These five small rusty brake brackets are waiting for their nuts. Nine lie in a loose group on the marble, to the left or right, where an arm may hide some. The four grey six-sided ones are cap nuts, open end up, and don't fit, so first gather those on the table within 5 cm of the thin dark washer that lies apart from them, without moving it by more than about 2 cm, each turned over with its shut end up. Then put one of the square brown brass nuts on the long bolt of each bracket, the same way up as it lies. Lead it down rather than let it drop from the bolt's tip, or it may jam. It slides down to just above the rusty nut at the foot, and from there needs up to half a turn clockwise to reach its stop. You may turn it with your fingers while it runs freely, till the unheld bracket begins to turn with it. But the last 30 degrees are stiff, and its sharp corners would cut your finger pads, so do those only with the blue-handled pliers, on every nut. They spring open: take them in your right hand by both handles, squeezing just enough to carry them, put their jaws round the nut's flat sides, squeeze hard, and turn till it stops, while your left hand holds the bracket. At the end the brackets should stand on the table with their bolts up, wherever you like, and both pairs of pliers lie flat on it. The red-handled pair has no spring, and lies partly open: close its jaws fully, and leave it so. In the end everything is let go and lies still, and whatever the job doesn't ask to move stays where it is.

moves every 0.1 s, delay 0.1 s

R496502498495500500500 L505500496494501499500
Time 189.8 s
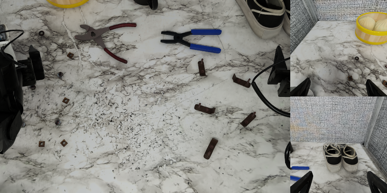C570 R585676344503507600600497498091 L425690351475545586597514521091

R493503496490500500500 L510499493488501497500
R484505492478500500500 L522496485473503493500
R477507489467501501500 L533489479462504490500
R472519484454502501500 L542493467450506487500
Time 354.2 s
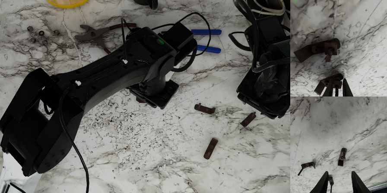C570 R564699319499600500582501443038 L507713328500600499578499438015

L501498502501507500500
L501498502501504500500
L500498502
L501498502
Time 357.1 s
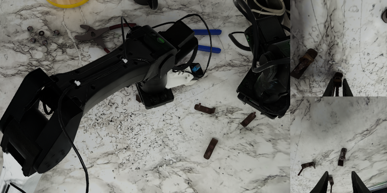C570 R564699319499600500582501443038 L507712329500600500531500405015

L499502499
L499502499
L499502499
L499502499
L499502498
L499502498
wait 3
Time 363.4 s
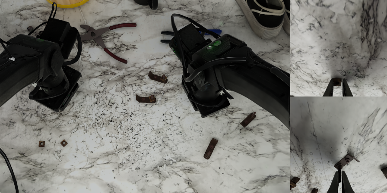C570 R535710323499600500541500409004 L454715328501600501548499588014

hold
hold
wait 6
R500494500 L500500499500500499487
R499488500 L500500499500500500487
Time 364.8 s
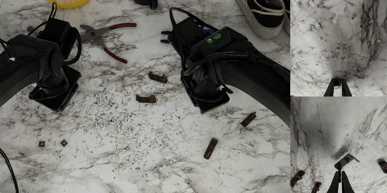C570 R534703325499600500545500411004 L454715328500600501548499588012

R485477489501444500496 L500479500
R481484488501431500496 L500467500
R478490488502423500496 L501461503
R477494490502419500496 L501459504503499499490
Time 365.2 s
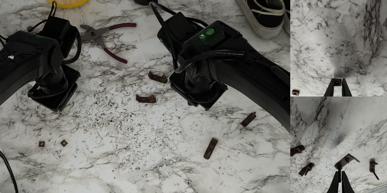C570 R528698323499600500586501449004 L454710328499600498548502588012

R477498491501417499496 L501468502502498499490
R477500493501415499496 L500478500501497499490
R477500493501415499496 L500485499501496499490
R477499492502415499496 L500487501502495499490
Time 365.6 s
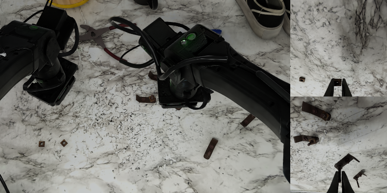C570 R520698320500600499597501526004 L453705327499600498546503589012

R476498493502415500496 L500486504503495499490
R476499493502414500496 L501486505504495498490
R476499494502414500496 L501486506504495498490
R476500493502414500496 L500486506504494498490
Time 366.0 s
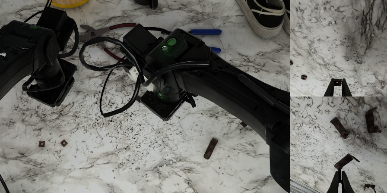C570 R513698318500600500548500588004 L453705327499600497543504590012

R476500492501414500496 L500485506504494498490
R475500492501415500496 L501485506505494498490
R479506493501425500496 L501485506505494498490
R483511493501435500496 L501485506505494498490
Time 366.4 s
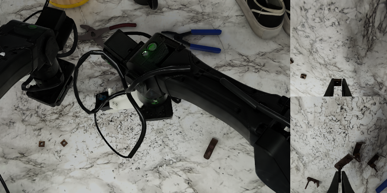C570 R505698317500600501471499596004 L453705327499600497538504593012

R489520494500455500496 L501486506504494498490
R491526497500471500496 L501486506504495498490
R494527499500484501496 L501486506504495498490
R497525498500491501496 L501486506504494498490
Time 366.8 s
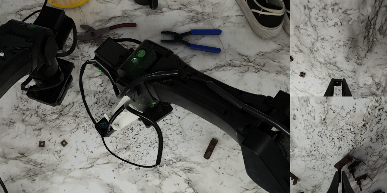C570 R503704316501600500440500580004 L453704327499600497533504594012

R497519498500494501496 L501486506504494498490
R496515498501496502496 L500486506504494498490
R496512498500497501496 L500486506504494498490
R498511497 L500485506504494498490
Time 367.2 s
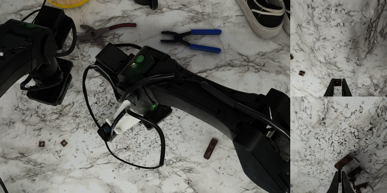C570 R503708316500600501437499578004 L452704327499600496529504596012

R498508497 L501485506505494498490
R498506496 L501485506505495498490
R498505496500498501522 L501485506504495498490
R498505496500498501522 L501486506504495498490
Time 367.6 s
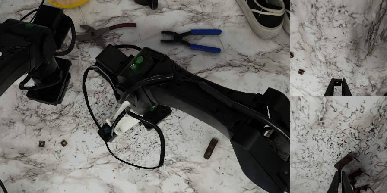C570 R503709316500600501437499578009 L452704327499600497524503597012

R499504496499498500517 L500486506504494498490
R499502497 L500486505504494498490
R499496498 L500486505504494498490
R500492499 L501486505504494498490
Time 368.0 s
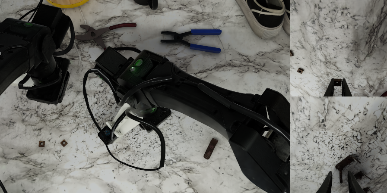C570 R502710316500600501436499577025 L452703327499600497519504598012

R500481499 L501486505504494498490
R501470499500501501500 L501485505504494498490
R513466500500509501500 L501485506504495498490
R527465500500516501500 L501485506505495498490
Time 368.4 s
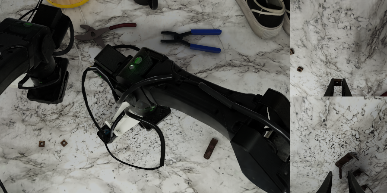C570 R502707316501600501436500577025 L452703327499600496514504599012

R552469501500531501513 L514485504505500498490
R571475503500543501513 L527485502505505498490
R582483506500552501507 L551485499506516497490
R580487509502556502500 L573485496507525496490
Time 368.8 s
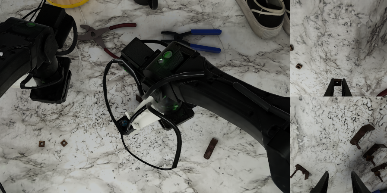C570 R523701315503600499464502593037 L457702327499600498518502598012

R576490509503557503500 L585487494507531495490
R576491509503557503500 L589491494506533495490
R572491510504555503500 L582496491505529495490
R569492509504553503500 L575497488504526495490
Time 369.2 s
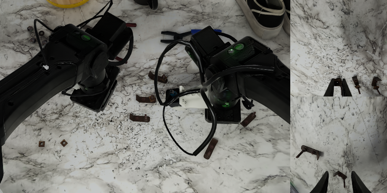C570 R550700316503600498520502598037 L485700323502600503550496587012

R552493507504541503500 L555500487503518496490
R537493505503531502500 L539502490502511496490
R517493504503519502500 L522504495502506497490
R506494503503511502500 L514504500501503497490
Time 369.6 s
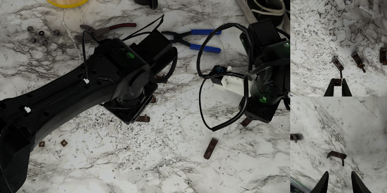C570 R564700318502600498552501585037 L497701318503600504562495578012

R502494501503507502500 L510502502501502497490
R501493501503505502500 L508502501501501497490
R501493502503505502500 L507501500501501497490
R501492502503505502500 L507500500501501497490
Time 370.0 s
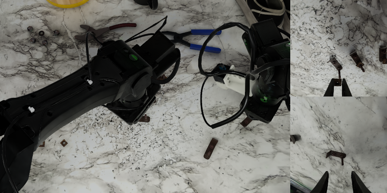C570 R564700317502600498554500584037 L498702318504600505562493578012

R501494502502504502500 L506500499
R501497501 L506499499
L506499499
L504498499
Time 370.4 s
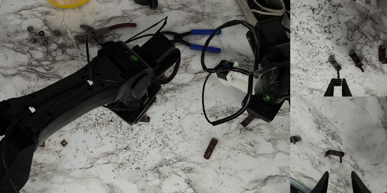C570 R565699318500600500557500582037 L499702318505600505562492578012

L503498499
L501498500
hold
hold
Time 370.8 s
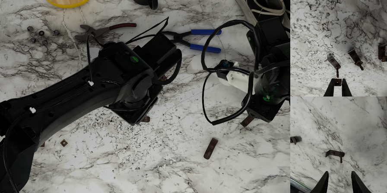C570 R565699318500600500557500582037 L500702318507600505563492577012

hold
L501499499
L502499499
L504500498
L506501497
L507502497
L508503498
L506505499
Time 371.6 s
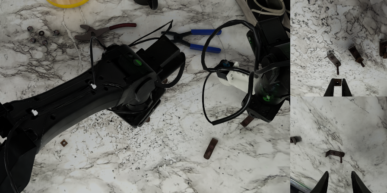C570 R565699318500600500557500582037 L502702316507600505563491577012

L505507501
L503509502
L501511502
L500511501
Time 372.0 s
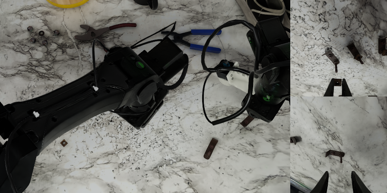C570 R565699318500600500557500582037 L503702317508599507563490577012

L499512500
L499510500
L499509500
L499508500
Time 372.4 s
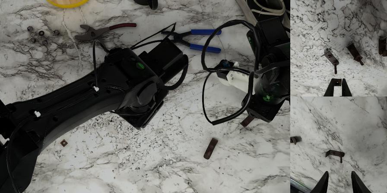C570 R565699318500600500557500582037 L503703317509599507563489577012

L499509500
L499507500
L499504500
hold
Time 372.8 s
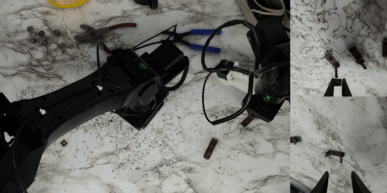C570 R565699318500600500557500582037 L503705317507600505563492577012

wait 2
L499503500499500501490
L499506499499500502490
L498506499
L498507499498500502490
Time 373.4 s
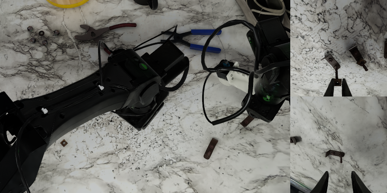C570 R565699318500600500557500582037 L503706316506600504563493578012

L498507499498500502490
L498507499498500502490
L498508499498500503490
L498507499498500502490
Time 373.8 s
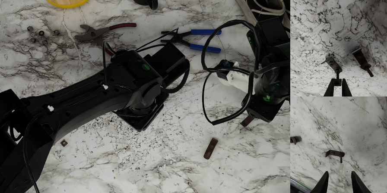C570 R565699318500600500557500582037 L502709316504600503563495578012

L498506500
L498505500499500502490
L499504500
L499504500
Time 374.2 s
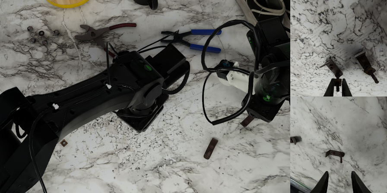C570 R565699318500600500557500582037 L502711316503600501563497578012

L499502500
L499501500500500501515
L499501500499500501515
L499501500499500501513
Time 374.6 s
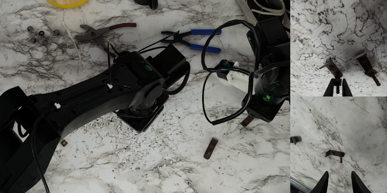C570 R565699318500600500557500582037 L502711316502600501563498578025

hold
hold
L499498501
L500499501
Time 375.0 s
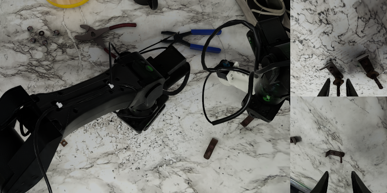C570 R565699318500600500557500582037 L502712315502600501563499578026

L501500502
L501500502
L501500502
L501498502
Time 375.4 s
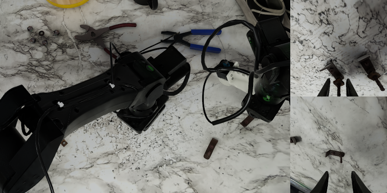C570 R565699318500600500557500582037 L502712315501600500563499578026

L501498502
L501498502
L501498502
L501498502
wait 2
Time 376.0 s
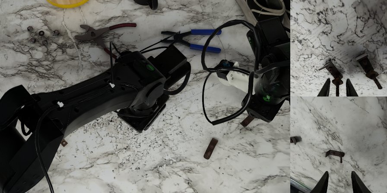C570 R565699318500600500557500582037 L502712316502600501563499578026

hold
hold
L499501500500520501500
L500501500500539501500
L500500500500555501500
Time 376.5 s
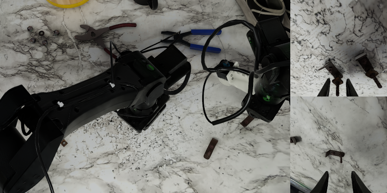C570 R565699318500600500557500582037 L502712316501600500572499569026

L500500501501563500500
L500499501501567500500
L501500500501569500500
L501500500500551500488
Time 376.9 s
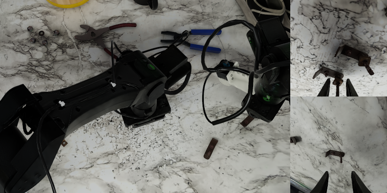C570 R565699318500600500557500582037 L502712316501600499599499516026

L501500501500532500488
L501499501500517499493
L501499501501509499500
L502499501501505499500
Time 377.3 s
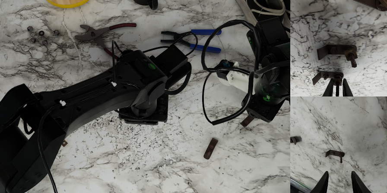C570 R565699318500600500557500582037 L502712315500600499600500491014

L502499501501503499500
hold
L501499501
hold
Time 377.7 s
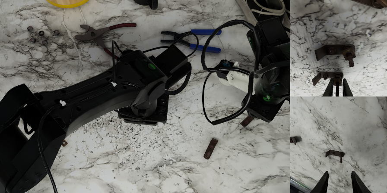C570 R565699318500600500557500582037 L502712315500600499599500488014

hold
hold
hold
hold
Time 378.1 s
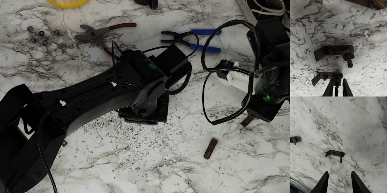C570 R565699318500600500557500582037 L503712316501600499599499488014

hold
hold
hold
hold
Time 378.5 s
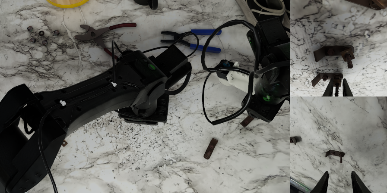C570 R565699318500600500557500582037 L502712316501600499599499488014

hold
L500498500
L500499500500519500500
L500500501500538500500
L501500501500553500500
L501500500500562500500
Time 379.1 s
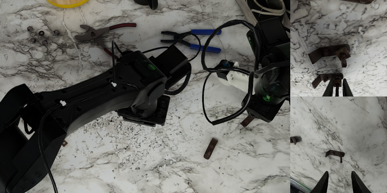C570 R565699318500600500557500582037 L502713316500600499593499464014

L501500500500547500500
L501500500500530500500
L501500500500516500500
L501500500500509500500
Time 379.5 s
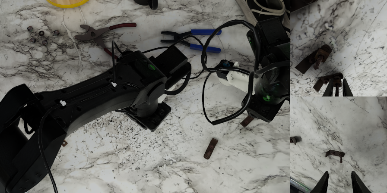C570 R565699318500600500557500582037 L502713316500600499575499434014

L501500501500505500500
L500500501500503500500
hold
hold
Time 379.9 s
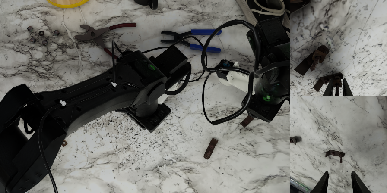C570 R565699318500600500557500582037 L502713316500600499572499430014

hold
hold
R502504500 L501500500500500500506
R504508500 L501500500500500500506
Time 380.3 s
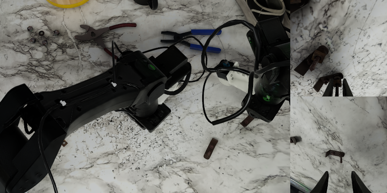C570 R565699318500600500557500582037 L502713316500600499571499430016

R505517500 L501495501
R505526500 L500490501
R503530499 L500478500
R501528500 L500467500500499500500
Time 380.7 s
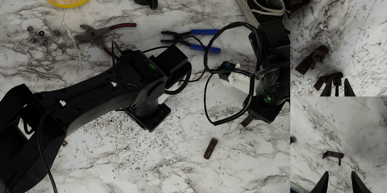C570 R566704318500600499558501582037 L503711316500600498571499430020

R499520502 L490464496500490500500
R499515502 L479464493500480500500
R499510502 L460475485500463500524
R500508500 L444487481498449501524
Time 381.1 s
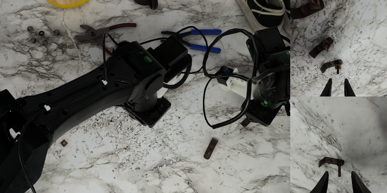C570 R566708319500600500558500582037 L500701315502600500580499439031

R500507498 L434498478497439502513
R501506497 L436500481499434501500
R501506496 L439501482500431500500
R501506496 L441500483502430500500
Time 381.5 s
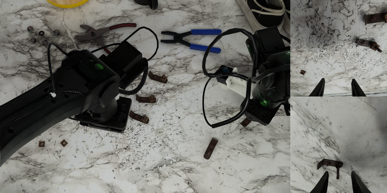C570 R566708319500600501558500582037 L477700307500600498600500495043

R501505497 L445502485502433499500
R500503499 L448505486502436499500
L461516491503451499500
L473524496504464498500
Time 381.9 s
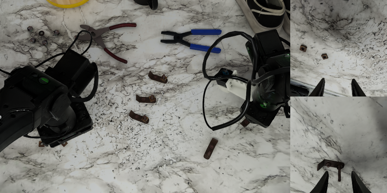C570 R566710318500600501557500582037 L459700303501600501583498555043

L487530501504479498500
L494531505505488498500
L498523507505493498500
L500518506503495499500
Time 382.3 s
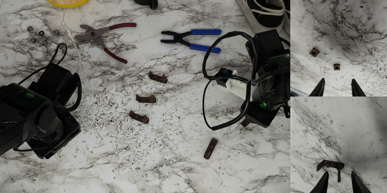C570 R566710318500600501557500582037 L455709301503600503574496567043

L499513504500496500500
L498513501498497502500
L496513497496497502500
L495513495495497503500
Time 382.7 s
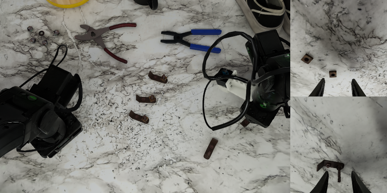C570 R566710318500600501557500582037 L456711303503600504574495567043

L495511494496497503500
L495510494496497502500
L496508495497497502500
L496507495497497502500
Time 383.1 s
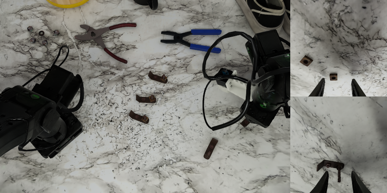C570 R566710318500600501557500582037 L456712303502600503574497568043

L496507495497497502500
L496507495497498502500
L496507495497498502500
L496506496498498502500
L497503497
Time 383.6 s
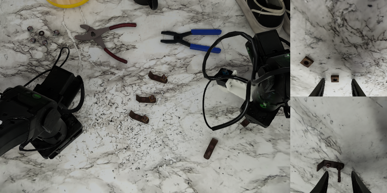C570 R566710318500600501557500582037 L455714302501600500573499568043

L498501500
hold
hold
hold
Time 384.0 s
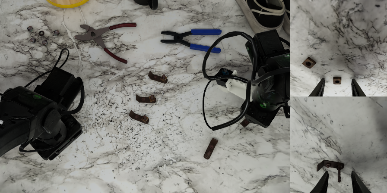C570 R566710318500600501557500582037 L455714302500600500572500569043

hold
R500499500500500500462 L500501499499500500470
R500500499500500500462 L500501499499500500470
R500500499500500500484 L500501499499500500483
hold
